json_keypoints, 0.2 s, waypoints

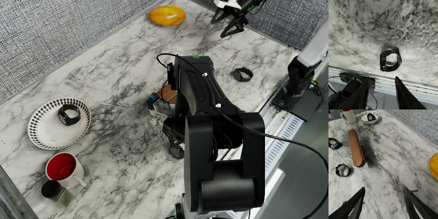R 329 -257 152, 38 66 -65, 86 -50 -1, 77. L 166 163 100, -2 16 -99, 8 -98 -16, 49. Camera -6 421 693, 37 -42 -83, -75 -66 0
{"right": {"points": [283.0, -336.5, 230.2, 286.5, -232.9, 152.6, 370.7, -281.9, 152.0]}, "left": {"points": [168.1, 144.0, 218.1, 168.5, 128.7, 94.1, 162.8, 196.8, 105.0]}}

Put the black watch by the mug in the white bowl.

{"right": {"points": [283.1, -336.6, 230.2, 287.0, -233.3, 152.5, 370.3, -281.8, 152.0]}, "left": {"points": [169.4, 144.3, 208.0, 171.9, 127.3, 84.3, 165.0, 195.9, 94.3]}}
